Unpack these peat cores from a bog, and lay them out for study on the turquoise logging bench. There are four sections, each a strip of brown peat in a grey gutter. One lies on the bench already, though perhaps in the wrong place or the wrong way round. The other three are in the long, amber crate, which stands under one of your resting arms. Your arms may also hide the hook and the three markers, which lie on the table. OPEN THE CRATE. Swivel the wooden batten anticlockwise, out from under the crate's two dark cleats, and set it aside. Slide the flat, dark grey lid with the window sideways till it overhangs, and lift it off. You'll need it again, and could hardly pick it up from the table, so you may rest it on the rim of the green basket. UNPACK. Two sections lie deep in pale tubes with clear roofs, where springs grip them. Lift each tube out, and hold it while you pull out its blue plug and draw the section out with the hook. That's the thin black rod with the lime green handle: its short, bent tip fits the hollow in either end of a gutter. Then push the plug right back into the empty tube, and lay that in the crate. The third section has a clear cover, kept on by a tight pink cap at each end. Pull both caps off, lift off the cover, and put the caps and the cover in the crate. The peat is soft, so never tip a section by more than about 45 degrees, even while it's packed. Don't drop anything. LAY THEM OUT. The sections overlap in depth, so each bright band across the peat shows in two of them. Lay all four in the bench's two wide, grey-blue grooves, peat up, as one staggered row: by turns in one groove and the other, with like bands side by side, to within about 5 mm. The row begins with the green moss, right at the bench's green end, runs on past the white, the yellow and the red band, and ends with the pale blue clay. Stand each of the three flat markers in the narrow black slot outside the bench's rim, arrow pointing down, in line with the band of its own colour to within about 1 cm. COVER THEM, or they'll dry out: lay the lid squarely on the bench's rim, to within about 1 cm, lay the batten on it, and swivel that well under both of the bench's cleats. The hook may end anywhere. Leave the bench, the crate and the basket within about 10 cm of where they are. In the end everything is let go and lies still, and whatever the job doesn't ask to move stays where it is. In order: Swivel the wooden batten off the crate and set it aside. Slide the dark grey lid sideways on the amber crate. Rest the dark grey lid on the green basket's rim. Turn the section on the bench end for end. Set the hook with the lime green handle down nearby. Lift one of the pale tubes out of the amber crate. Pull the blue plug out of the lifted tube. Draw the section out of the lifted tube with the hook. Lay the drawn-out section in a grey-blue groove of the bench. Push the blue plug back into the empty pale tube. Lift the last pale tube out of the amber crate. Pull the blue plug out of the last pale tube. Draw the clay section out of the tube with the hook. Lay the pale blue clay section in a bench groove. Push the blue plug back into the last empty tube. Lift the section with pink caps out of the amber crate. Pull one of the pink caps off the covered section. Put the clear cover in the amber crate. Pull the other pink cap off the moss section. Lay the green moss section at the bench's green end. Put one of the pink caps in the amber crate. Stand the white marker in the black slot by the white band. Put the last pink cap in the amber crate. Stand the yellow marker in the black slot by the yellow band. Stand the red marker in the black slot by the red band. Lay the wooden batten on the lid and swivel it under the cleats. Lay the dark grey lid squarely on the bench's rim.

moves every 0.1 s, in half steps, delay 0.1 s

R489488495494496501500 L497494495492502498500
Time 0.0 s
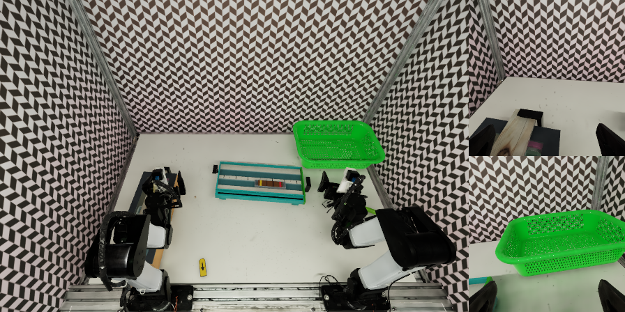C550 R598682380515505599599505485093 L438681379487505599599502513093

R479478491489494502500 L494488488486502499500
R459460482479488501487 L489476477476506498492
R441458478471484501487 L484474472466508496492
R446482483467486501493 L487492476462508495495
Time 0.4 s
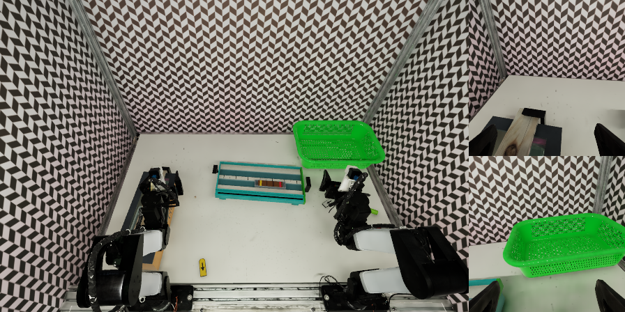C550 R595674378511506599599505489084 L437676376487509599599502512088

R445506479455488498489 L494520474454510495494
R443528472446488495489 L495544468446512495494
R438516467448486496494 L492538463448512496500
R437498463454488495491 L491520461455512498494
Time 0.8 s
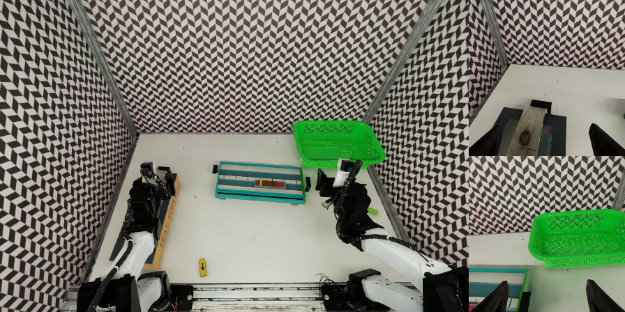C550 R584668375501519598600504499070 L433674373490526596599501510080

R435502460454488495492 L494514457457514498494
R436508458454490493500 L494518455457514498500
R439506455455490491500 L494516455457514498500
R439502455457490490500 L494514454459514501500
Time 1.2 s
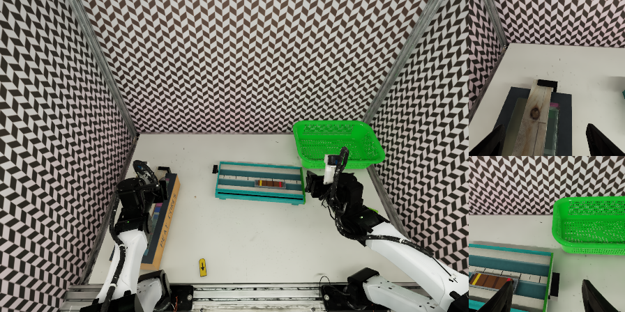C550 R571665370491537593600503509062 L430675367493545589600502507074

R440504457459490490500 L494512454461514499500
R439510455460490488500 L494516454461514499500
R439514453460490488500 L494518454461514499500
R441512455462492487500 L496520456463514500500
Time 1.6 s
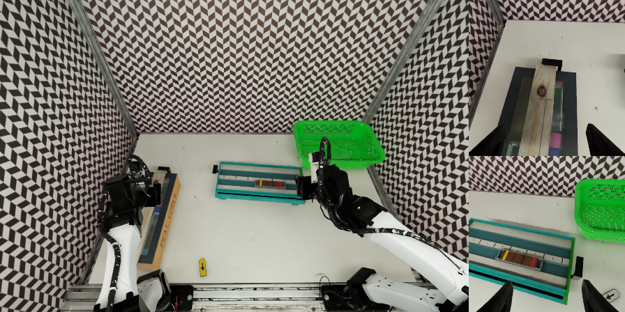C550 R558663365484553583598502518062 L427676361496560580600502504074

R441518455464492487500 L496522456463514500500
R444524458466492486500 L495522458463514500500
R450528460468492486500 L495518462467514501500
R468520470476496490500 L499512471475512500500
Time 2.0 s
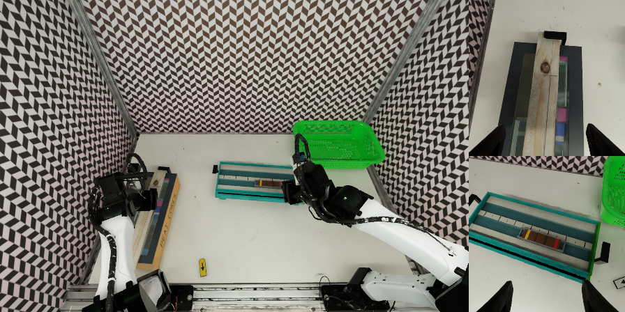C550 R546666359480568571597501526062 L425680355499574567600502500074

R486508480485498494500 L499516469473512500500
R499500487492500498500 L499520471471512501500
R499494494 L494520472471510501500
R497492495 L495514478479508503500
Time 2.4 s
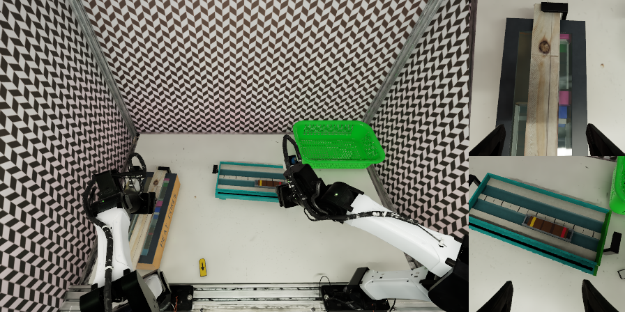C550 R544669356482574565596499528062 L424683351502583556600501495074

R497490497 L494512482487506503500
R497490497 L494508488491504502500
R496492499 L494510492493504503500
R497496497 L496514493493502503500
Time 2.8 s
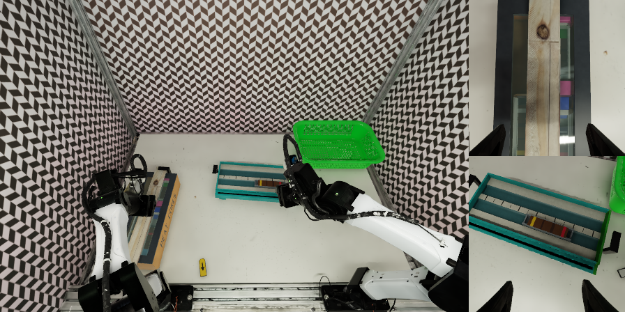C550 R544668356482574565596500527062 L423686349503587550600501492074

L496516493493502503500
L496518493495502503500
L497518493
L499514494
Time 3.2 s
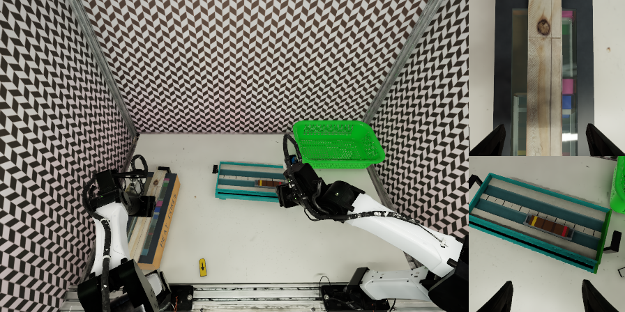C550 R544667356482574565596500528062 L423687349503588548600502492074

L499508496
L499506498
L499506498
L499506496
L499506496
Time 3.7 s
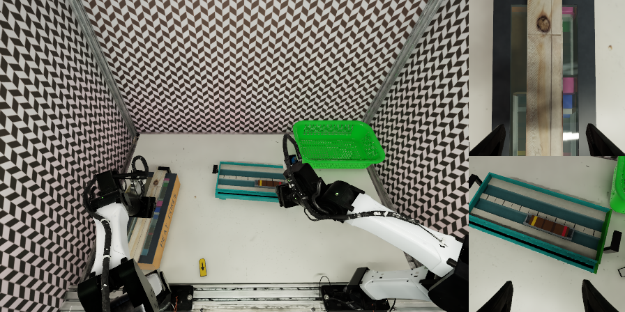C550 R544668356482574565596500528062 L423688349502588548600502492074

L499504498
hold
hold
hold
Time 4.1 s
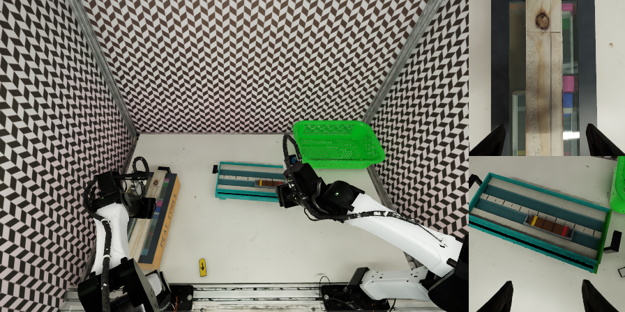C550 R544668356482574565596500528062 L423689348502588547600502491074

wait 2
L500512500
L500522502
L500530500
L497526503
L497518505
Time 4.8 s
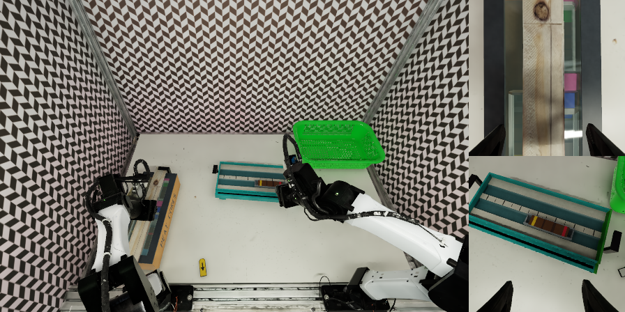C550 R544668356482574565596500528062 L423693348503589546600502491074

L496514507
L497512505
L499514504
L499514504
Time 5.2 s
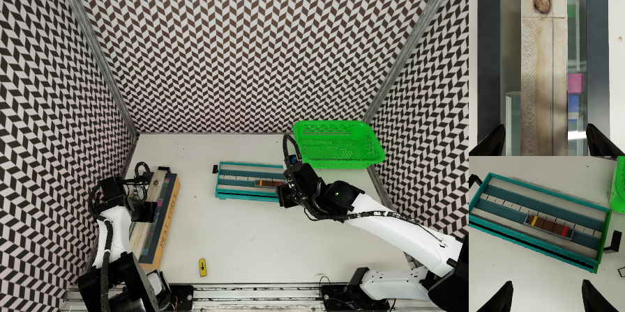C550 R544668356482574565596500528062 L423696348503588547600502491074

L499512504
L499506504
L499500504
hold
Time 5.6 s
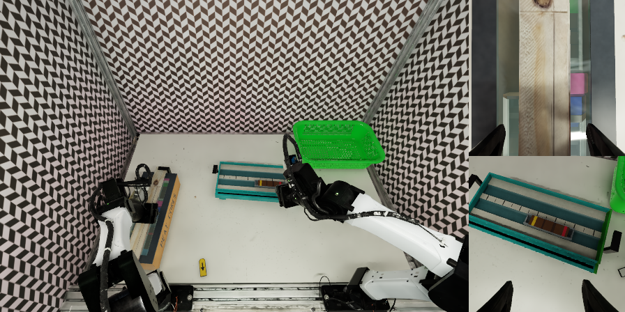C550 R544668356482574565596500528062 L423698348502588547600502491074

hold
hold
hold
L500500500500500498461
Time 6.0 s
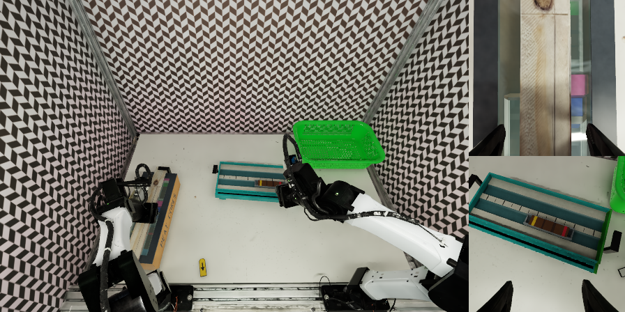C550 R544668356482574565596500528062 L422697348502588547600502491074

L500500500500500498461
L500500500500500498479
L502498500500502500489
L502500500500502500489
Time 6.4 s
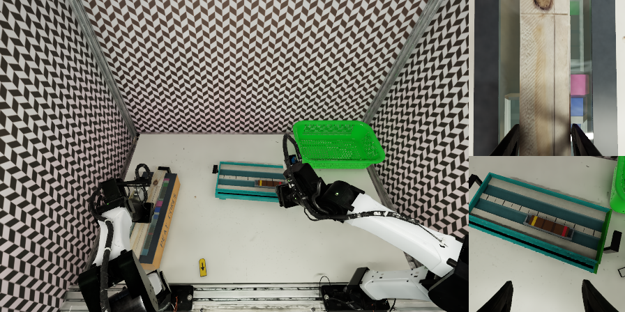C550 R544668356482574565596500528062 L422698348502588547600502491046

L502500500500502498489
L502500500500494498490
L502500500500486498490
L502500500500474498490
L500500498500464498490
L500500498500456498490
L497500495499452498490
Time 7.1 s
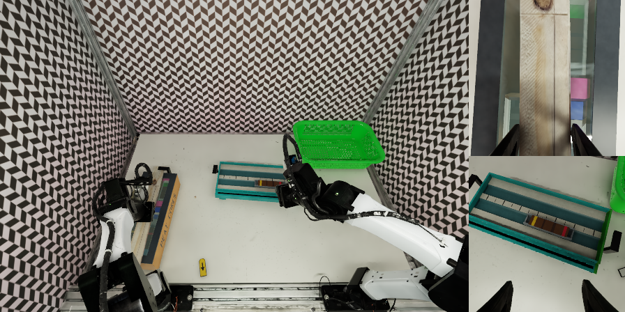C550 R544668356482574565596500528062 L423698349499588548600502499046

L493500494498448500490
L487500493498448500490
L486484491500454502490
L484470490500460502490
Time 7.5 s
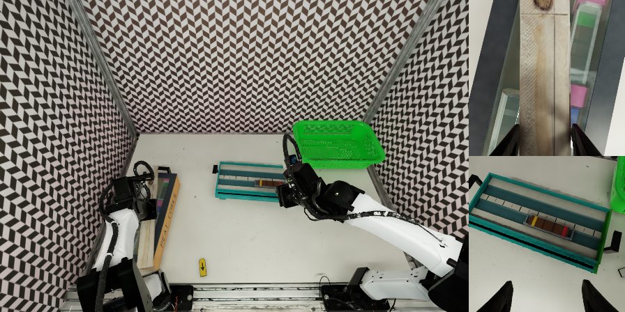C550 R544667356482574565596500528062 L424697349492588547599500516046

L493440503499476504490
L502412519501490504490
L523388542503506505490
L541388553501516502490
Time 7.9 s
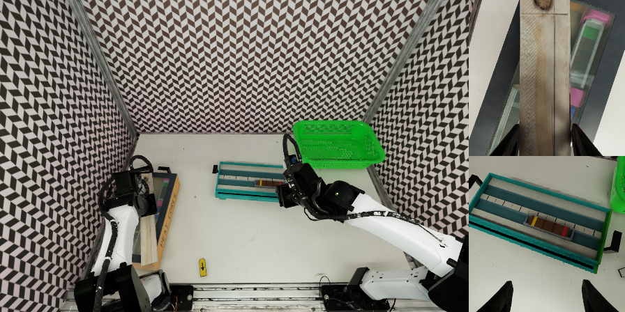C550 R544667356482574565596500528062 L424689351488588546597501524046

L564426542496520501490
L574458527494520501490
L567482514494516501490
L563504504496514501490
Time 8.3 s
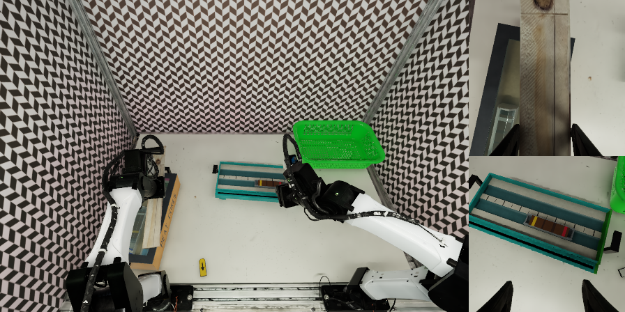C550 R544667356482574565596500528062 L435678359495588547600501509046

L560516506501512502490
L563528504503514503490
L554548496504510501490
L545556494506508501490
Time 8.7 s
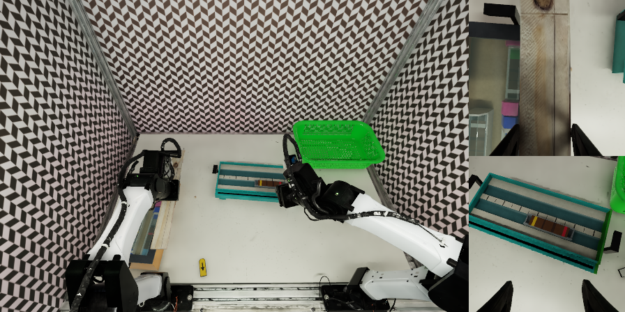C550 R544667356482574565596500528062 L447683358501590544600501497046

L540558495508506502490
L538554497512504501490
L533550499516500502490
L529552501516496500490
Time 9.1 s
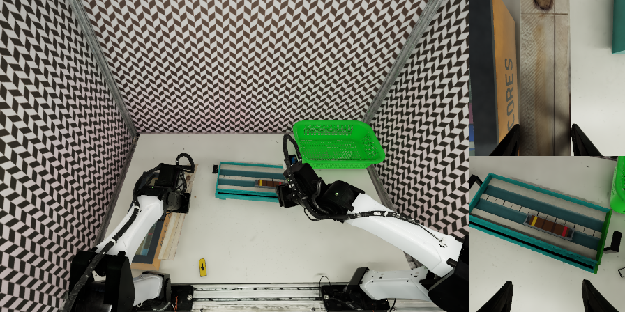C550 R544667356482574565596500528062 L454697354504592540599501489046

L517526508516494500490
L512526511518492500490
L511528513518492500490
L514540503515492499490
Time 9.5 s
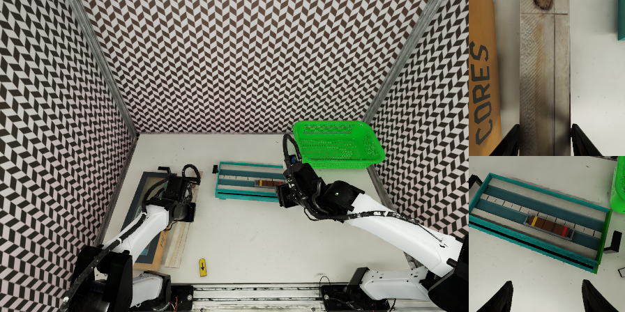C550 R544667356482574565596500528062 L457706351504591542599501488046

L509532504512492501490
L505524515512492501490
L501518521512492501490
L499516520510494500490
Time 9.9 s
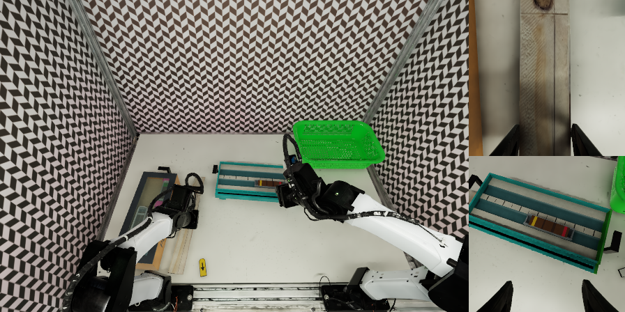C550 R544667356482574565596500528062 L459714349504590543599501488046

L500514516510494500490
L500510516510494500490
L499508514508494500490
L499508514508494502490
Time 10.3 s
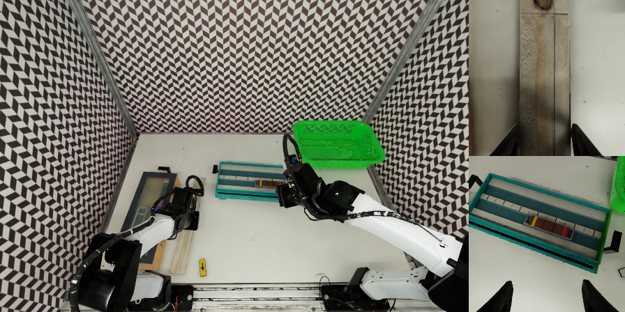C550 R544667356482574565596500528062 L459717350504590544599501489046

L499510512506494501490
L498512510506494501490
L497510505504494501490
L496506501
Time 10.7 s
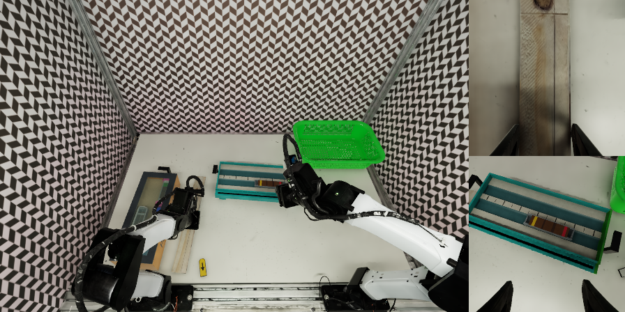C550 R544667356482574565596500528062 L459719351505588546599500489046

L494504499
L494504499
L494504499
L494504499
L494504499
L494504499
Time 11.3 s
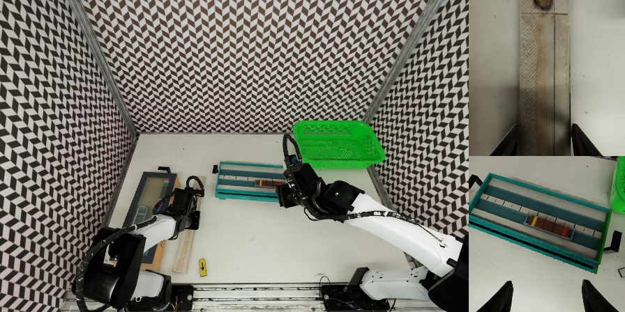C550 R544667356482574565596500528062 L459719351505588547599500489046

L497504497
L497504497
L499502498
L499504498500498502521
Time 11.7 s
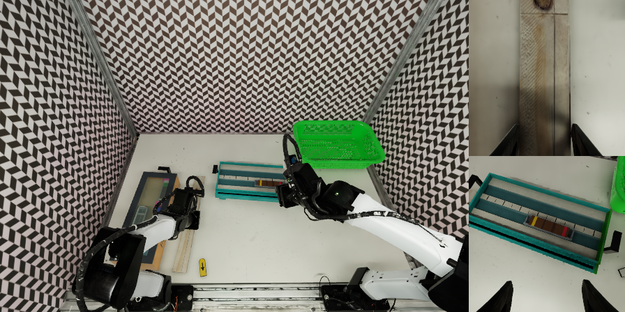C550 R544667356482574565596500528062 L459719352504588547599501490046

L499504498500498502521
L499502498500498502515
hold
hold
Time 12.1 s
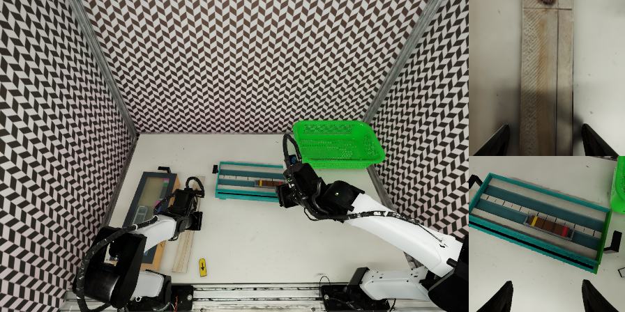C550 R544667356482574565596500528062 L459720351503588547600502492065

hold
L501492502
L500486500
L500478500
L501468502
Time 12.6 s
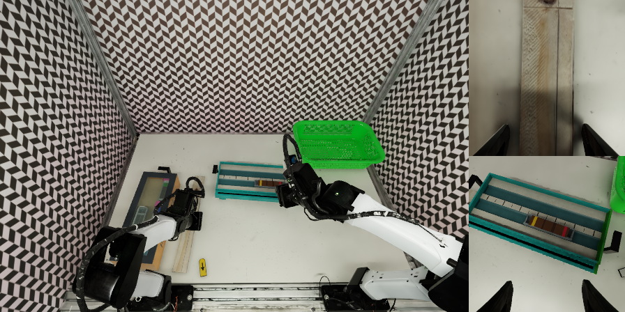C550 R544667356482574565596500528062 L459720351502589546600502492065

L501454504
L502442509
L496438507502502499495
L491442504500502500495
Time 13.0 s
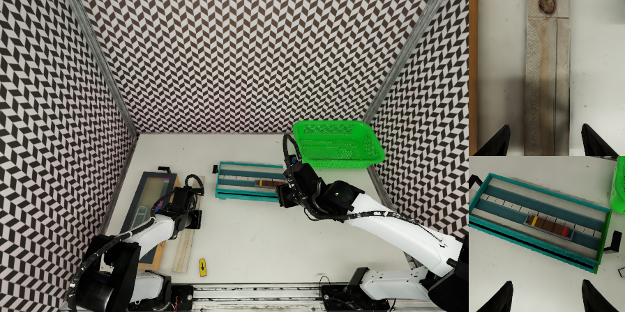C550 R544667356482574565596500528062 L459714351502588547600502492065

L476432498498502500486
L466420496498502500489
L448398496496504499479
L436388491492508498485
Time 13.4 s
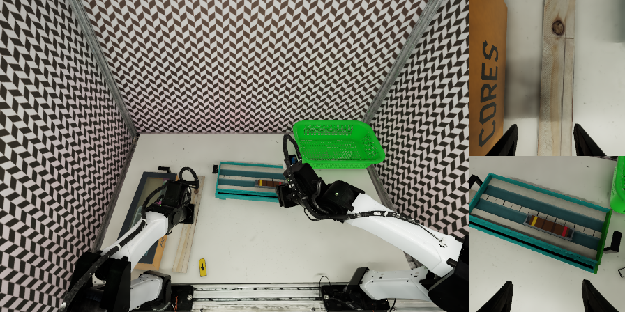C550 R544667356482574565596500528062 L454704352501587549600502495047

L420396483479512495478
L413406476467516492486
L423434470460520488489
L438458465458524486500
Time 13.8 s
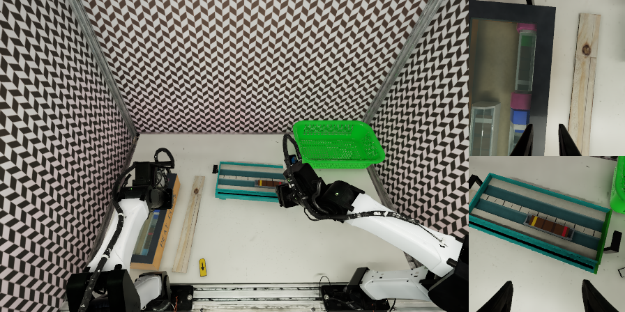C550 R544667356482574565596500528062 L437686355499590544600501500022

L450470460459524484500
L447478463463522483500
L441480472467520482500
L437486473469518483500
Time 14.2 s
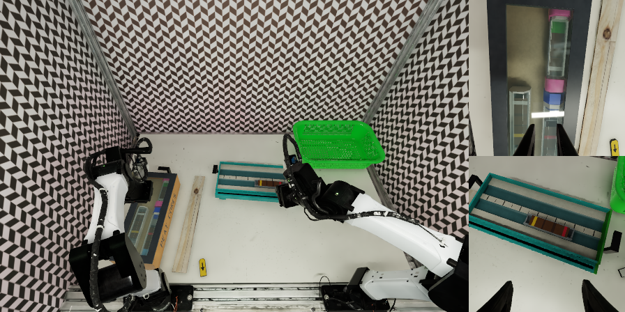C550 R544667356482574565596500528062 L424681353504596527600497497019

L442506476469518483500
L446522477469518483500
L450532478471516483500
L463540481475514484500
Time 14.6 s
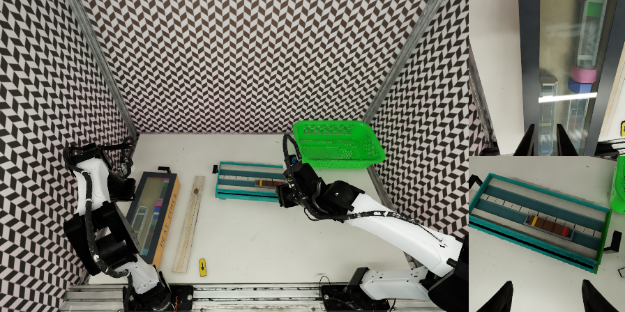C550 R544667356482574565596500528062 L411684352510599511599490494019

L477538484482512490500
L489532487488510491500
L494518488494508492500
L496520491495504495500
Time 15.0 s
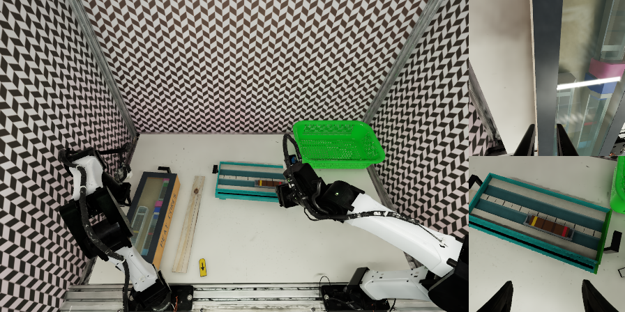C550 R544667356482574565596500528062 L406691351514599501599486492019

L500522492497504495500
L504526493497504493500
L506526491497504493500
L504522493497502493500
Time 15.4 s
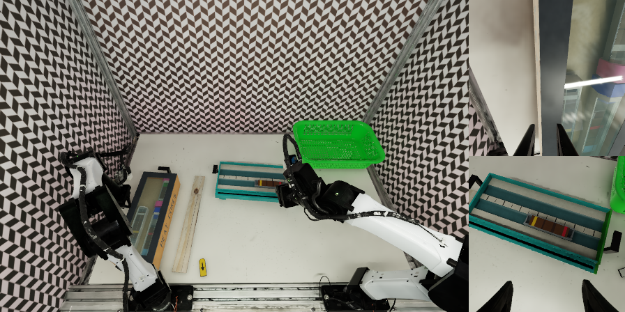C550 R544667356482574565596500528062 L405694351514599501599486491019

L504520493497502493500
L504520493497502493500
L506520491497502493500
L506516491497502493500
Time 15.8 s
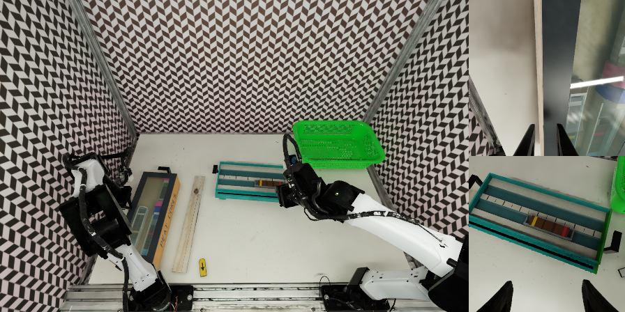C550 R544667356482574565596500528062 L405697351514599501599486491019

L506510491497502493500
L506506491497502493500
L507504489497502493500
L507504489496502493500
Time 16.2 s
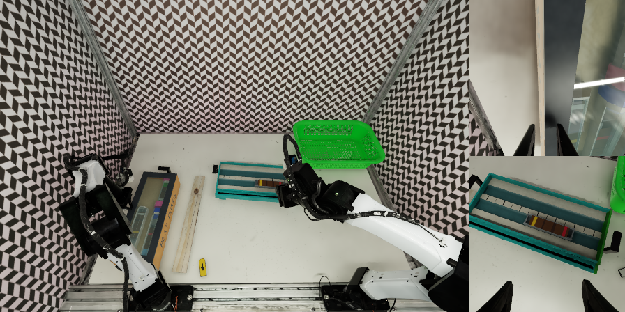C550 R544667356482574565596500528062 L405698351514599502599487491019

L507504489496502493500
L508502492497502493500
L508498494
L507496497
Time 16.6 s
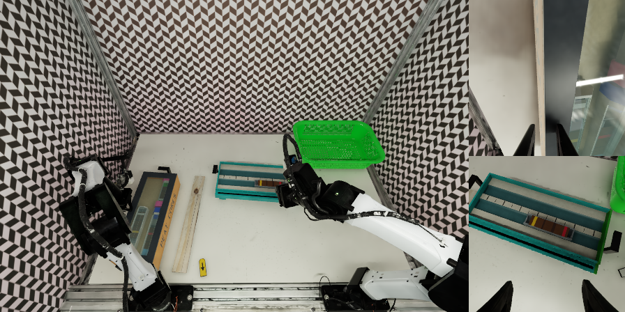C550 R544667356482574565596500528062 L405699350515599500598485491019

L507496497
L504496499
hold
hold
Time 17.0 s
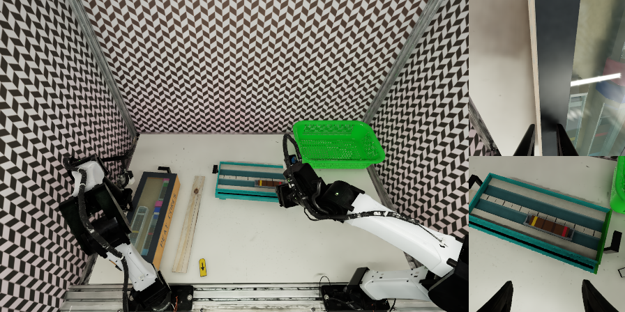C550 R544667356482574565596500528062 L406698350517599499598483490019

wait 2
R494490501499500506500 L504498501
R486480499495498513500 L508498500
R468462497492494527500 L516498500
R455450491487490540500 L522496501
R442454486481486545500 L528494502
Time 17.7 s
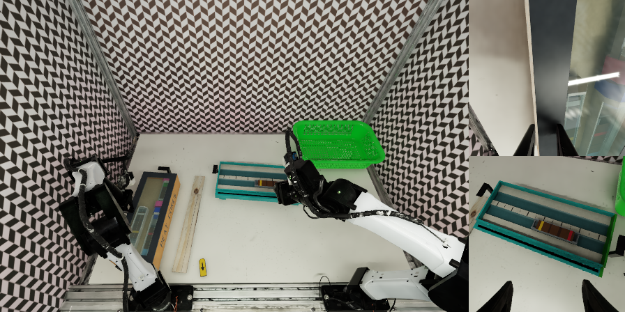C550 R540663356475572565595507529062 L407699349518598499598482490019

R434460485476484548500 L532494505
R424470484476484550500 L534494504
R415478484476484552500 L534494504
R411484485475484554495 L534496504
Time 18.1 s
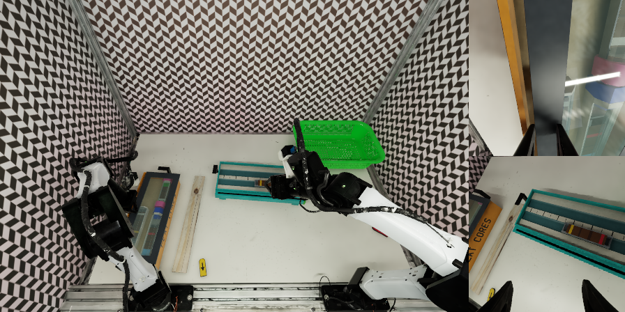C550 R531657354456570556589529534062 L411699348517599499598483489019

R407484486477484556495 L534494504
R404488488477484556500 L536494504
R405498486475484556500 L538494505
R407512486473484555500 L528494504
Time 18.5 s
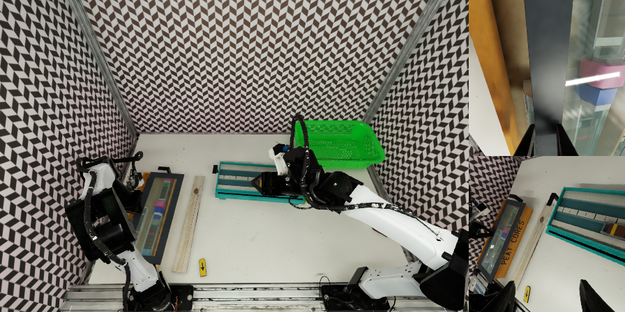C550 R519655354437562547578553534058 L415699348516599498598484489019

R405516484473482555500 L519494507
R406514482473482555500 L509482506
R404510480475480556500 L507468506
R410508481475482556500 L508438508510496502511
